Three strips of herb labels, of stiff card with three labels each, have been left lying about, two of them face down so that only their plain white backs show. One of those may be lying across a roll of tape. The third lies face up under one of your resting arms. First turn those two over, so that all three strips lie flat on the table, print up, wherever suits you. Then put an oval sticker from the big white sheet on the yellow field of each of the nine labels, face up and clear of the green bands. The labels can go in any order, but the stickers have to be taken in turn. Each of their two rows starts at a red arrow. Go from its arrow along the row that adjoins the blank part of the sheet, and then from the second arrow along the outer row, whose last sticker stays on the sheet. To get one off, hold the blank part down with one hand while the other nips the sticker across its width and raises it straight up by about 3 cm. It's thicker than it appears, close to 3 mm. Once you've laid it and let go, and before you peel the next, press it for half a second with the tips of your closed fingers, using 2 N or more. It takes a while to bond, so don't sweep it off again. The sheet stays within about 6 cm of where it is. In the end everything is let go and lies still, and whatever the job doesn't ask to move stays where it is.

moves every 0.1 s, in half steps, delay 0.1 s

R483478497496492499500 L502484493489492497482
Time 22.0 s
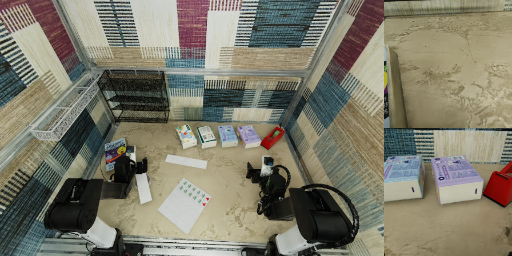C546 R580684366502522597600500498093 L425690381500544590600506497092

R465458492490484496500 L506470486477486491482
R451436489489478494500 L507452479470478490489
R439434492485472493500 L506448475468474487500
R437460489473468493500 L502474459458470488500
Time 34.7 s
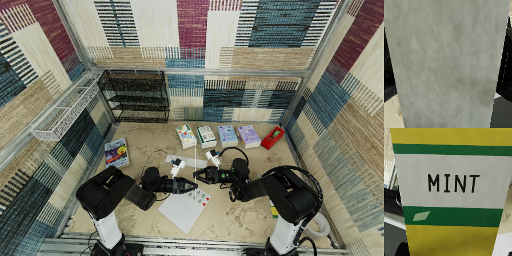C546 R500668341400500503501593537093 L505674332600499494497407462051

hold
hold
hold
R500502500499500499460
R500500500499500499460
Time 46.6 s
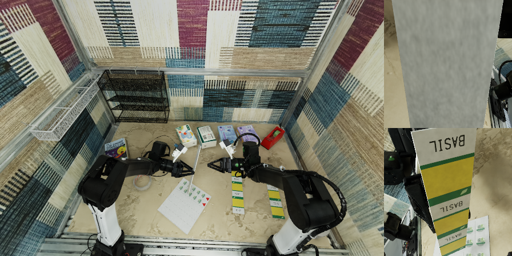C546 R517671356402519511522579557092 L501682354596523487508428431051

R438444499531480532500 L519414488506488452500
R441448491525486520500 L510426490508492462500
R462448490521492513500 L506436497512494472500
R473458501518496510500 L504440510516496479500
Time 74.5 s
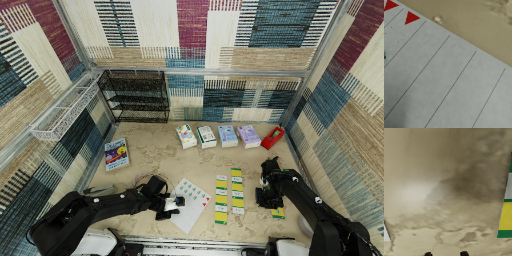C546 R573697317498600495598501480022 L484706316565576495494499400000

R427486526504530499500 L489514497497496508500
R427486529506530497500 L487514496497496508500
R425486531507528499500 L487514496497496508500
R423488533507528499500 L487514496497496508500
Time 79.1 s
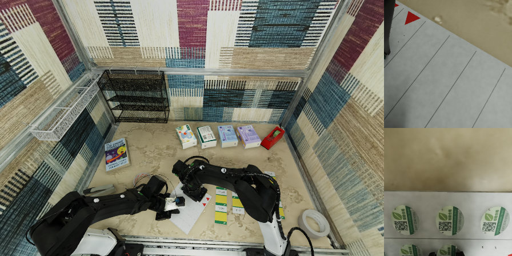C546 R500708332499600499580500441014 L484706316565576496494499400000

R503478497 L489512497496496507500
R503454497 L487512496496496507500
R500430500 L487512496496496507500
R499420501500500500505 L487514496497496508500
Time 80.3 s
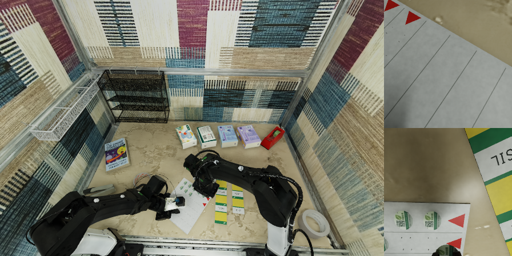C546 R515698332503600496583496445012 L484706316565576496494500400000

R576464507504476510500 L489512494496498507500
R572464508504476510500 L489512494496498507500
R573466507506476509500 L489512494496498507500
R572468508506476509500 L489512494496498507500
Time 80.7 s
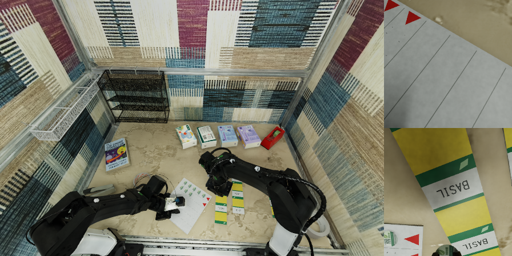C546 R529697332503600495587495451012 L484706316565576496494500400000

R573470507506476509500 L489512494496498507500
R573472507506476509500 L489512494496498507500
R573474507506476509500 L489512494496498507500
R573476507506476509500 L489512494496498507500
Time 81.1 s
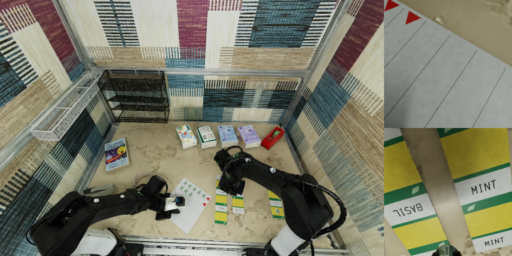C546 R542696332503600495590495457012 L484706316565576496494500400000

R573476507506476509500 L489512494496498507500
R573478507506474509500 L489512494496498507500
R572478505506474509500 L489512494496498507500
R571480507507474507500 L489512494496498507500
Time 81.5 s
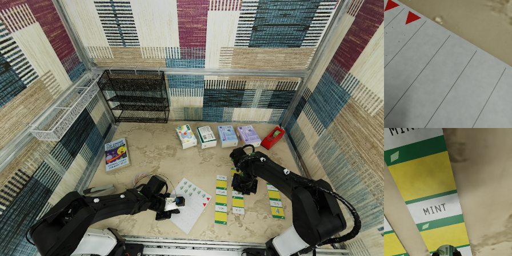C546 R556697332502600494593496463012 L484706316565576496494500400000

R571482507507474507500 L489512494496498507500
R571482507508474509500 L489512494496498507500
R572484508508474509500 L489512494496498507500
R572484508510474507500 L489512494496498507500
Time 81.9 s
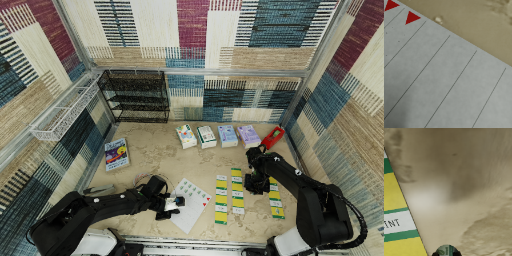C546 R569697332502600493595496469012 L484706316565576496494500400000

R571484510510472507500 L489512494496498507500
R569486511510472507500 L489512494496498507500
R569486511510474507500 L489512494496498507500
R569490511508476506500 L489512494496498507500
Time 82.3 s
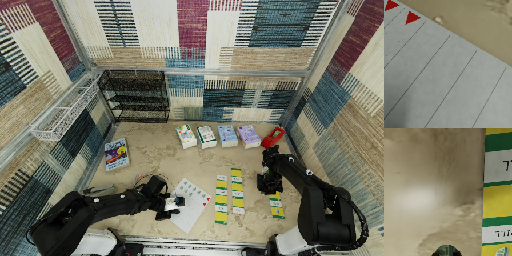C546 R583698332501600493597498476012 L484706316565576496494500400000

R565494512508478506500 L489512494496498507500
R545492515508480506500 L489512494496498507500
R531498517508484506500 L489512494496498507500
R522502520510488504500 L489512494496498507500
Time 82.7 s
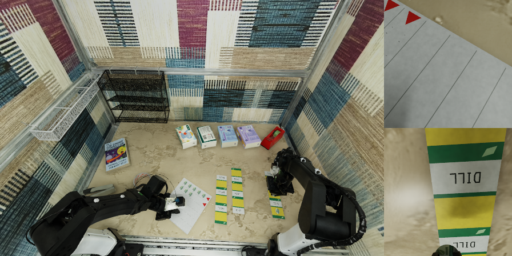C546 R593700331500600492598498481012 L484706316565576496494500400000

R521506522510490504500 L489512494496498507500
R521506519510494504500 L489512494496498507500
R514500514510494504500 L489512494496498507500
R505502511510496504500 L489512494496498507500
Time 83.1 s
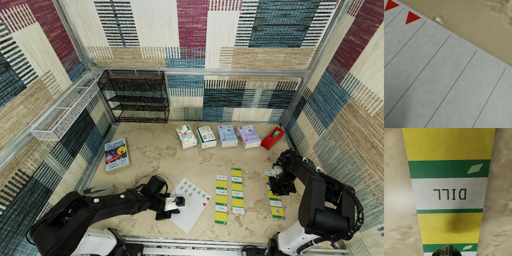C546 R597703333500600493599499484012 L484706316565576496494500400000

R498502510508496506500 L489512494496498507500
R497504508508496506500 L489512494496498507500
R497502511507496504500 L489512494496498507500
R497502511507498504500 L489512494496498507500
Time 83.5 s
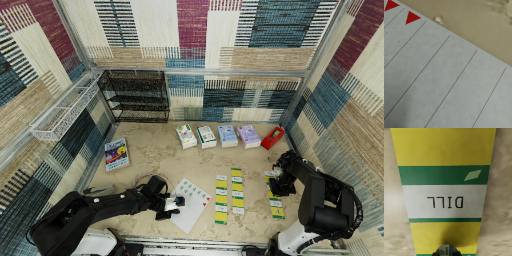C546 R597705332500600493599499485012 L484706316565576496494500400000

R497502511507498504500 L489512494496498507500
R496498510507498504500 L489512494496498507500
R497494508507498504500 L489512494496498507500
R497490511507498504500 L489512494496498507500
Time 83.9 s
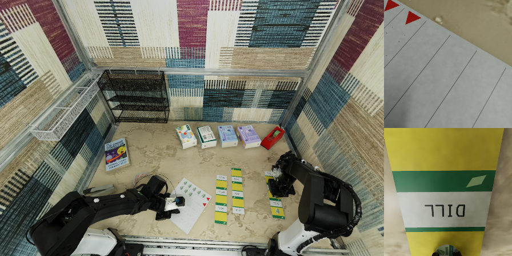C546 R597707332500600493599499485012 L484706316565576496494500400000

R497488511507498504500 L489512494496498507500
R497488511507498504500 L489512494496498507500
R497488511507498504500 L489512494496498507500
R498488510507498504500 L489512494496498507500
R498488510507498504500 L489512494496498507500
R498488510507500504500 L489512494496498507500
R498490510506500503500 L489512494496498507500
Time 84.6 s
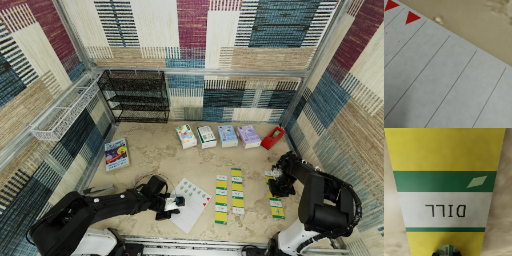C546 R597707333499600494599500486012 L484706316565576496494500400000

R500490508 L489512494496498507500
R501490507 L489512494496498507500
R503492506 L489512494496498507500
R501496501 L489512494496498507500
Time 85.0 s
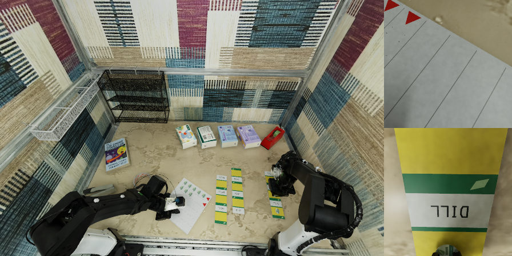C546 R597706334498600496599501486012 L484706316565576496494500400000

L489512494496498507500
L489512494496498507500
L489512494496498507500
R501506499499500499514 L489512494496498507500
R500512500499500499512 L489512494496498507500
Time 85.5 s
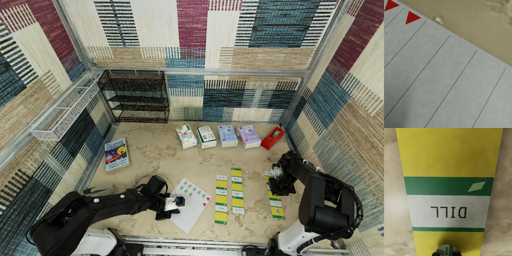C546 R597706334498600497599501486014 L484706316565576496494500400000

R500482500499500499507 L489512494496498507500
R500454500 L489512494496498507500
R500456500 L489512494496498507500
R500470497 L489512494496498507500
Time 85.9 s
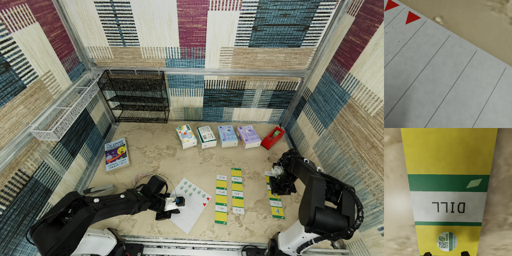C546 R597702335499600498599501486024 L484706316565576496494500400000

R497504489 L489512494496498507500
R496522487493500501500 L489512494496498507500
R496532490494500500500 L489512494496498507500
R497540489 L489512494496498507500
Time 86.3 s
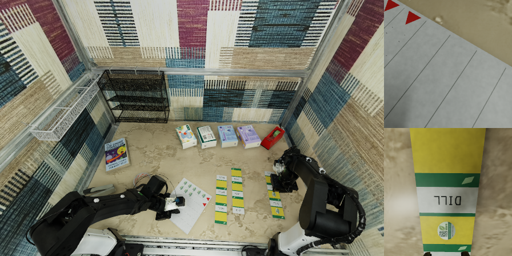C546 R598700335499600499599501486024 L484706316565576496494500400000

R497540489493500501500 L489512494496498507500
R497540489493500501477 L489512494496498507500
R497538491494500500477 L489512494496498507500
R496540487493500501492 L489512494496498507500
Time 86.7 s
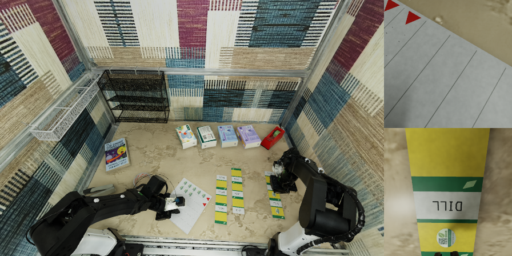C546 R597702335499600499599501486004 L484706316565576496494500400000

R496542487493500501500 L489512494496498507500
R496542487493500501500 L489512494496498507500
R496536487 L489512494496498507500
R497530489 L489512494496498507500
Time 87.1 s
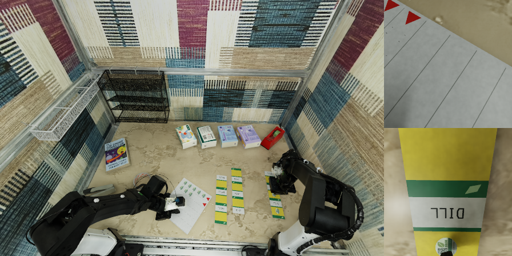C546 R597705335499600499599501486000 L484706316565576496494500400000

R496524490 L489512494496498507500
R496524487494500500500 L489512494496498507500
R496524487493500501500 L489512494496498507500
R495524486493500501500 L489512494496498507500
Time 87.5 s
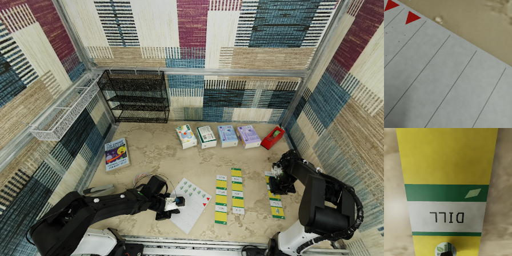C546 R597706335499600499599501486000 L484706316565576496494500400000

R497518489493500501500 L489512494496498507500
R497514491 L489512494496498507500
R497514491 L489512494496498507500
R497514491 L489512494496498507500
R497514491 L489512494496498507500
R497514491 L489512494496498507500
R497514491 L489512494496498507500
R497514491 L489512494496498507500
R497514491 L489512494496498507500
R497514491 L489512494496498507500
R499484496 L489512494496498507500
R500456500 L489512494496498507500
R501434501 L489512494496498507500
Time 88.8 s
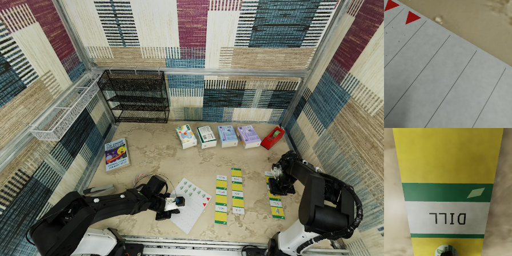C546 R597706334499600498599501486000 L484706316565576496494500400000

R501418504 L489512494496498507500
R475436500500504500523 L489512494496498507500
R445456492500510500523 L489512494496498507500
R424472490499514499516 L489512494496498507500
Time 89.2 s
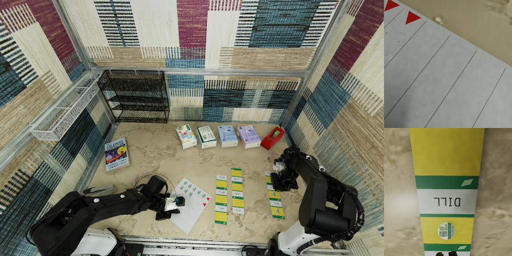C546 R597698336498600497599501485014 L484706316565576496494500400000

R415482493499518499500 L489512494496498507500
R418488490499522499500 L489512494496498507500
R421490490499524499500 L489512494496498507500
R422490492500526500500 L489512494496498507500
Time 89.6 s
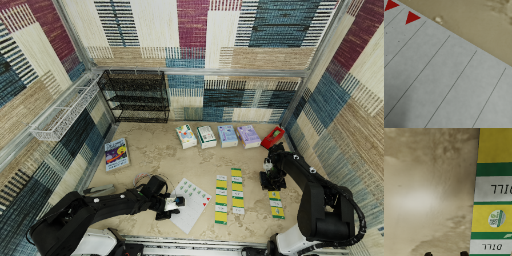C546 R583697336498600496598501483022 L484706316565576496494500400000

R424490493501526499500 L489512494496498507500
R424490493501526499500 L489512494496498507500
R422490495501526499500 L489512494496498507500
R424490496501526499500 L489512494496498507500
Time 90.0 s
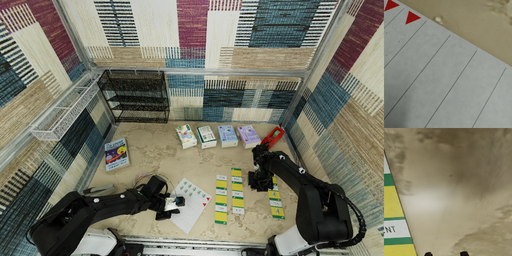C546 R569697336498600496597501476022 L484706316565576496494500400000

R425490497501526499500 L489512494496498507500
R424490502503526497500 L489512494496498507500
R424490507503526497500 L489512494496498507500
R421488510504526499500 L489512494496498507500
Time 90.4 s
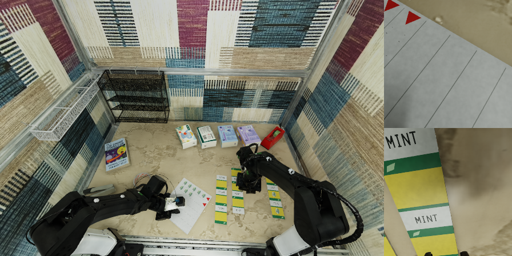C546 R557697334498600495595500469022 L484706316565576496494500400000

R422488512504526499500 L489512494496498507500
R422488512504524499500 L489512494496498507500
R422490512504524499500 L489512494496498507500
R421490510503524497500 L489512494496498507500
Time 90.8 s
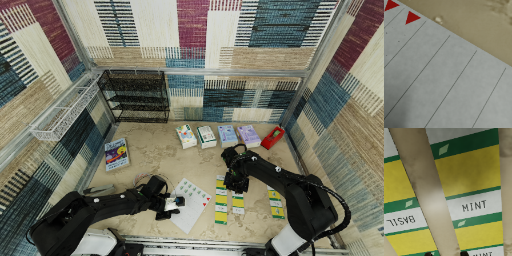C546 R544697335498600496592500462022 L484706316565576496494500400000

R422490509503524497500 L489512494496498507500
R422490509503522497500 L489512494496498507500
R424492507504522499500 L489512494496498507500
R422492506503522497500 L489512494496498507500
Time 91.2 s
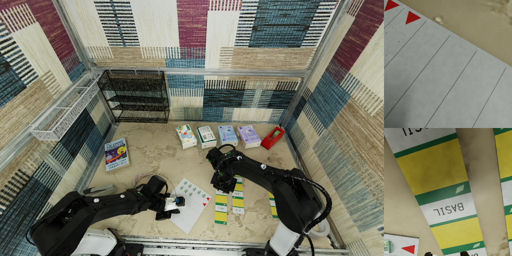C546 R530697336498600496589500455022 L484706316565576496494500400000

R422492506503522497500 L489512494496498507500
R421492504503520497500 L489512494496498507500
R424492505503520497500 L489512494496498507500
R425494503501520496500 L489512494496498507500
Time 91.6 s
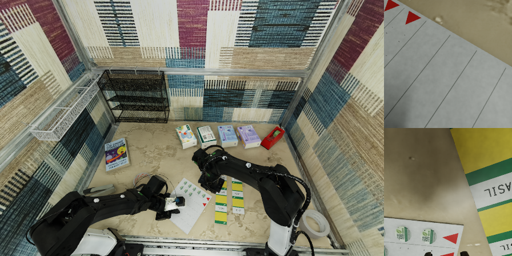C546 R517698336497600497586501449022 L484706316565576496494500400000

R425494503501520496500 L489510494496498507500
R425496500501518496500 L489512494496498507500
R428496498501516496500 L490512496496498507500
R453496498501512496500 L490510496497498506500
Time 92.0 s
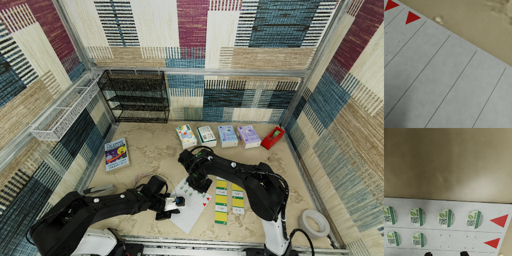C546 R503699337497600497583501444022 L484706316565576496494500400000

R466508500501508496500 L489512494496498507500
R476518498502506493500 L489512494496498507500
R473524501502506493500 L489512494496498507500
R477526500501504496500 L489512494496498507500
